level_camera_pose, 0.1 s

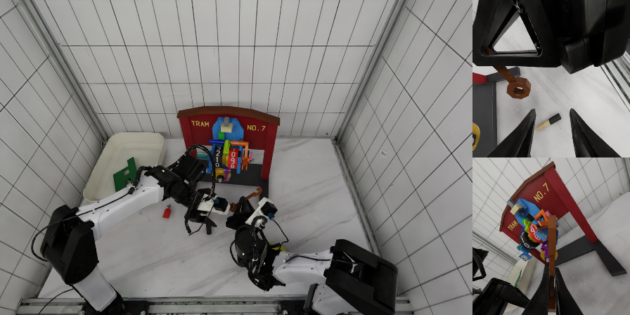R 25 683 397, -4 2 100, 76 65 2, 5. L -63 731 367, 63 76 -13, -33 11 -94, 50. Camera 880, 0 76 64, 100 0 0
R506671349496502600576565502005 L484683342563576487467511406050

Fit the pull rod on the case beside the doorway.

R515669346503503600590543496000 L481684338552585493487500401051
